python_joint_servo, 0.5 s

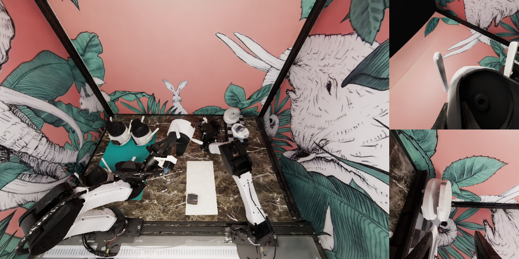R joints 27 145 93 50 59 -90, 593 -175 102, 83 -56 -2, 3 2 100, 53. L joints -35 75 20 77 3 65, 292 86 292, 72 -58 37, 0 -54 -84, 17. Camera -56 -34 795, 64 3 -77, 6 -100 1
right.servo_j([0.465, 2.535, 1.625, 0.879, 1.038, -1.566])
right.gripper.move(0.053)
left.servo_j([-0.609, 1.304, 0.345, 1.340, 0.057, 1.127])
left.gripper.move(0.017)

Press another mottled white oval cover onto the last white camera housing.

right.servo_j([0.440, 2.595, 1.665, 0.902, 0.951, -1.538])
right.gripper.move(0.034)
left.servo_j([-0.609, 1.304, 0.345, 1.340, 0.057, 1.122])
left.gripper.move(0.000)
